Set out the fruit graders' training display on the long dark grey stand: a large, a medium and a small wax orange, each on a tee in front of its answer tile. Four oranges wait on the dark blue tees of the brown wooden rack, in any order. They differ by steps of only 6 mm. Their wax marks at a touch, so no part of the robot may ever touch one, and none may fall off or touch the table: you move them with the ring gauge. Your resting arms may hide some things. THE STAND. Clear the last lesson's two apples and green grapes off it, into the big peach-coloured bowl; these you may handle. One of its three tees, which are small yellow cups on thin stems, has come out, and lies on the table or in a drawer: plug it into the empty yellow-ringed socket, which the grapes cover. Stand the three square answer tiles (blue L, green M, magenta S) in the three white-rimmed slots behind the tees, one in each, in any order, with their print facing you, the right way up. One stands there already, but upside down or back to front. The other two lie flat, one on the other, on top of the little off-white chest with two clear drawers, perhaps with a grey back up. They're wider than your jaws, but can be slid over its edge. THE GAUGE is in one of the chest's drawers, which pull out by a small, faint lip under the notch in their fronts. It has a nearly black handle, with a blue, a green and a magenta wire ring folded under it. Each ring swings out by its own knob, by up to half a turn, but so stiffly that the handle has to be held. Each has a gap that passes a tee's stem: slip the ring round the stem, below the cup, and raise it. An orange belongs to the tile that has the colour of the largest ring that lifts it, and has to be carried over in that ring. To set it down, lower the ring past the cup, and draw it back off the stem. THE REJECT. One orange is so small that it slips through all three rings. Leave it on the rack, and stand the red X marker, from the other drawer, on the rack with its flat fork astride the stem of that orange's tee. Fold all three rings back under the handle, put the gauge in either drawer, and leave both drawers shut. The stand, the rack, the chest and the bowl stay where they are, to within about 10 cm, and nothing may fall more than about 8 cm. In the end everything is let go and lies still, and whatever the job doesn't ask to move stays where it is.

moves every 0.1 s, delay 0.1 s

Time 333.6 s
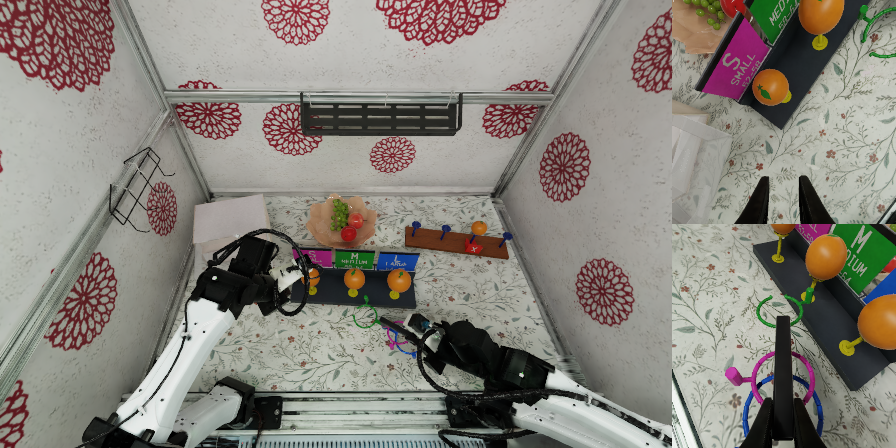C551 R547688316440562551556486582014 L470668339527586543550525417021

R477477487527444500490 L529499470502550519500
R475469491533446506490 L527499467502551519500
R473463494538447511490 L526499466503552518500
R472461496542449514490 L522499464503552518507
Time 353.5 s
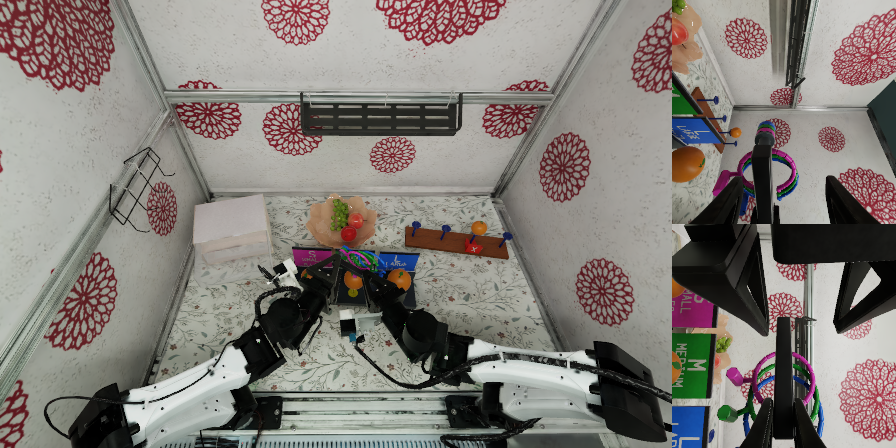C551 R518649338450500586500400500014 L503645343553495585496400497059

L501513495498501503500
L501506496
L500502498
hold
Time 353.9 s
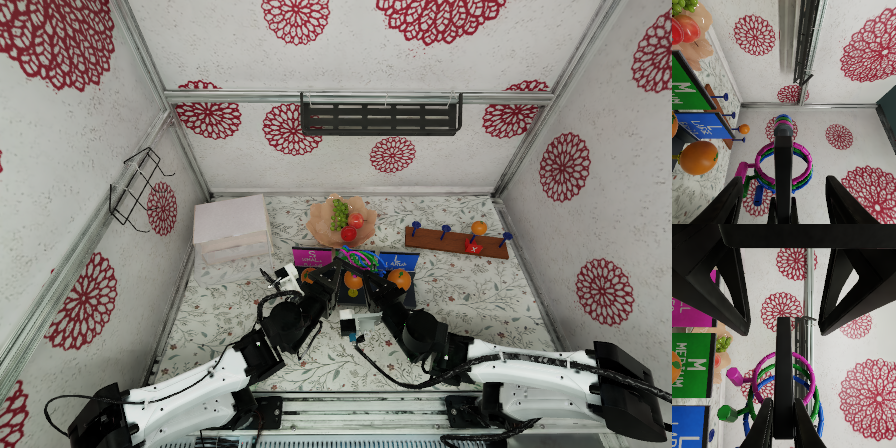C551 R518649338450500586500400500014 L503649341554499584499400499059

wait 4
L501499502
L501497503500500499500
L504494505
L506492507501501498500
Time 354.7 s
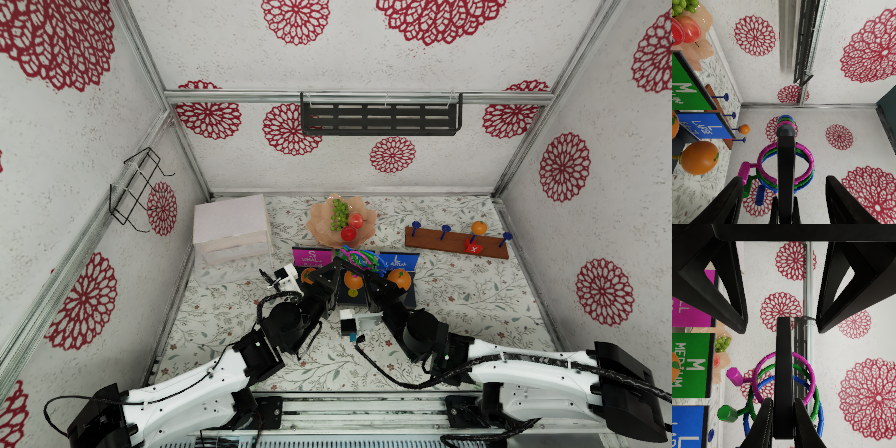C551 R518649338450500586500400500014 L503649341554499584499400499059

L508490510
L507485511502501497500
L508480510503502495500
L508480508504502495500
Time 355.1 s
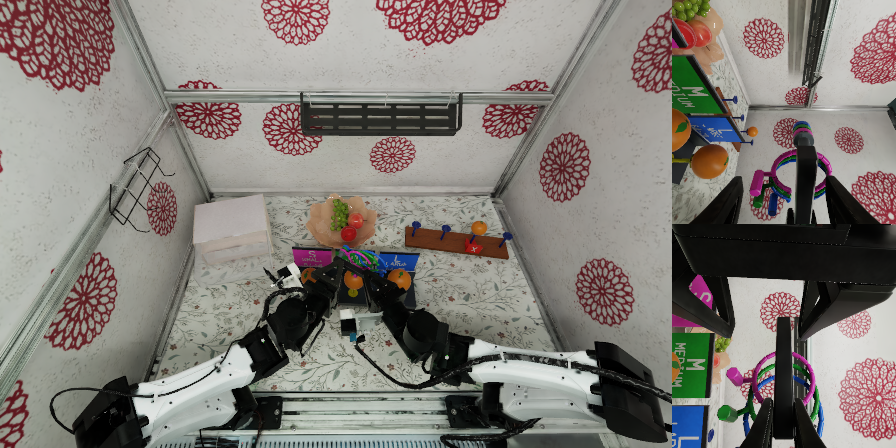C551 R518649338450500586500400500014 L504652344553503585503400502059

L508483508503503495500
L507484506503502496500
L506484506503502496500
L505484504503502496500
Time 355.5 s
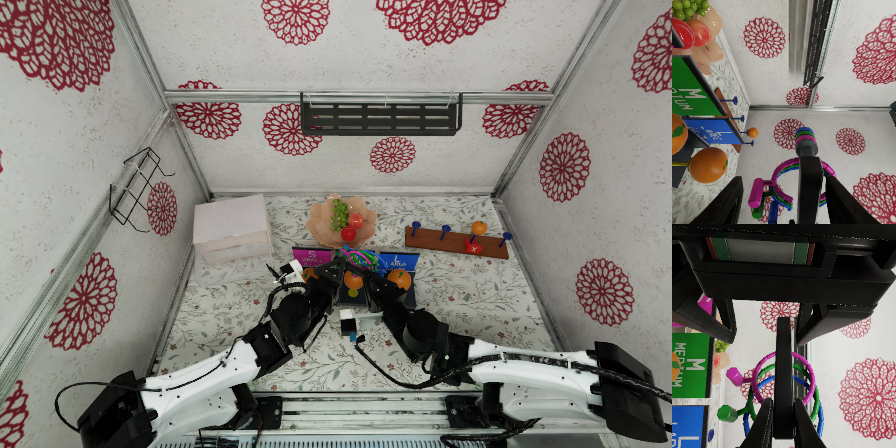C551 R518649338450500586500400500014 L505653346553504585503400502059

L505485504503502496500
L504484503503502496500
L504483503503502495500
L503483503504502495500
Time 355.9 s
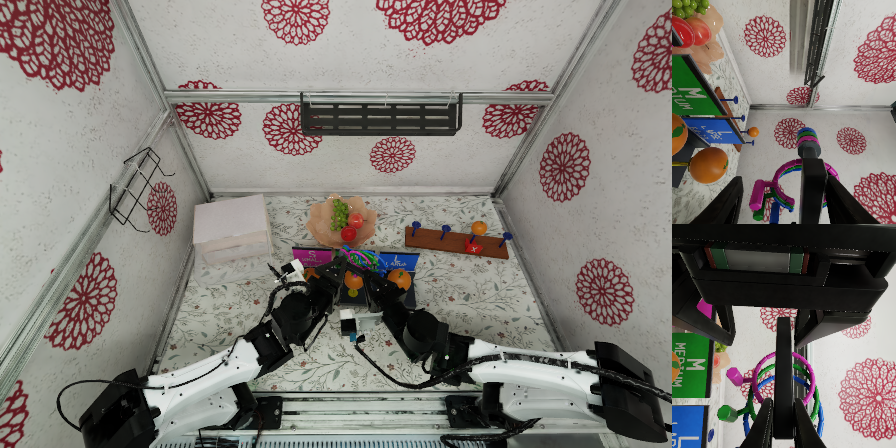C551 R518649338450500586500400500014 L506653346554504584503400502059

L503483502504501495500
L503484502503501496500
L503486501503501497500
L502489501502501497500
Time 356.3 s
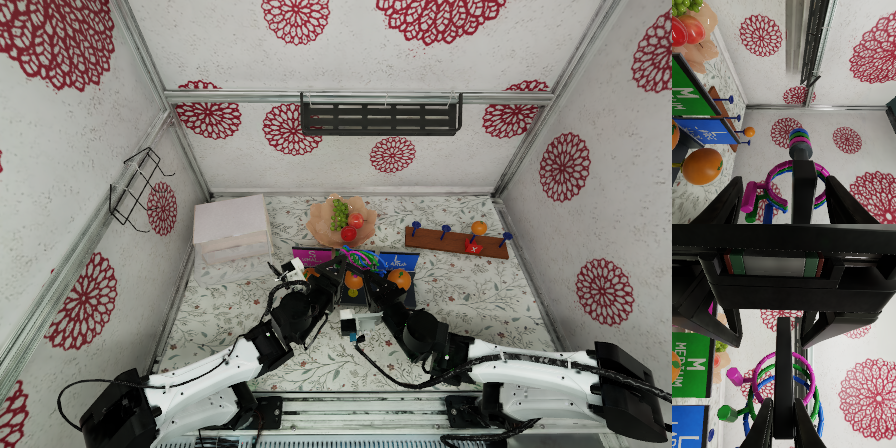C551 R518649338450500586500400500014 L506652347554502584502400501059

L501495501
hold
hold
hold
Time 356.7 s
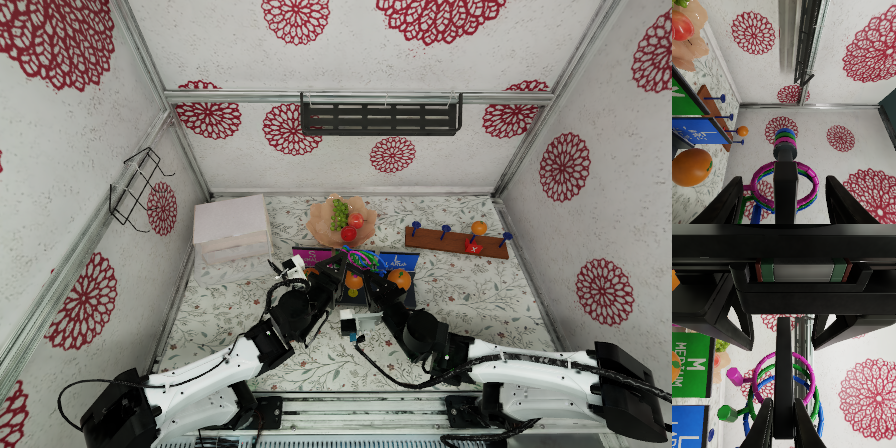C551 R518649338450500586500400500014 L507649347555499584499400499059

hold
L500500500500500500460
L500500500500500500460
L500500500500500501460
L500500500500500501480
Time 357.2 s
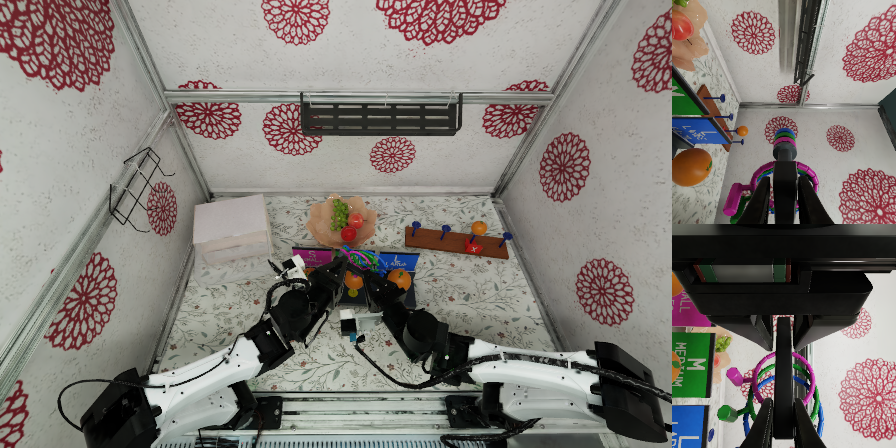C551 R518649338450500586500400500014 L507649347555499584499400499017

L500500500500500500487
L500500500500500500487
R499500500500500500531 L500500500500500500487
R499500500500500500531
R499500500500500500525
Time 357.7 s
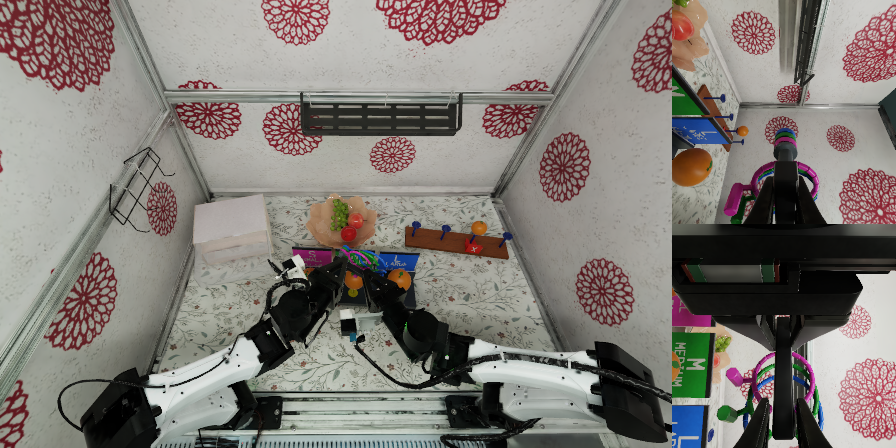C551 R518649338450500586500400500031 L507649347555499584499400499014

hold
R500502500
R500502500
R501502497
R503503495
R508503488500501499500
R513505482
R516510478498502498500 L498499500498500499490
